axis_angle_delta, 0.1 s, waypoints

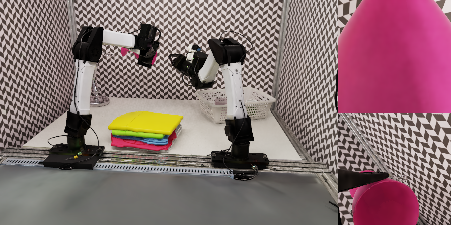R 457 -21 299, 66 69 29, 70 -43 -58, 37. L 508 102 301, 93 6 -36, 36 -30 88, 83. Camera -955 -148 541, 93 10 -34, 10 -99 0

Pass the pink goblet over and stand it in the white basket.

right position: 0.0 0.0 0.0; rotation: 0.47 -0.79 0.40 0.4; gripper: 3.7
left position: -2.4 -2.3 -0.2; rotation: -0.90 0.20 -0.39 12.8; gripper: 7.8
